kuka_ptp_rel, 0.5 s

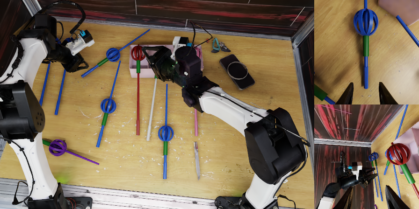R joints 31 110 71 23 -13 79, 463 25 200, 68 69 -25, -8 -27 -96, 50. L joints 4 130 112 -55 25 54, 509 273 84, 29 -40 -87, -80 -60 1, 39. Camera 1 6 846, 40 -2 -92, 0 -100 2

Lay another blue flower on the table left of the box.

R: PTP_REL {A1 0.00, A2 0.00, A3 0.00, A4 0.07, A5 0.00, A6 0.00}
L: PTP_REL {A1 0.11, A2 1.41, A3 -3.00, A4 5.46, A5 0.37, A6 0.19}
L: GRIP(39.6)
